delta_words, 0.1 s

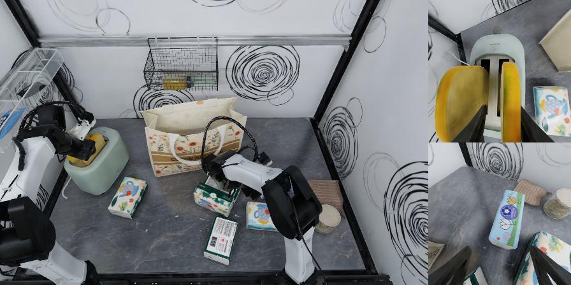R 167 753 463, 72 57 39, 48 0 -88, 84. L -435 666 527, 0 85 53, 95 17 -26, 46. Camera 879, 0 77 64, 100 -1 0

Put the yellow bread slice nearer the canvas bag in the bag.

R tipaway 0 L right 4 away 1 cw 1 close 11
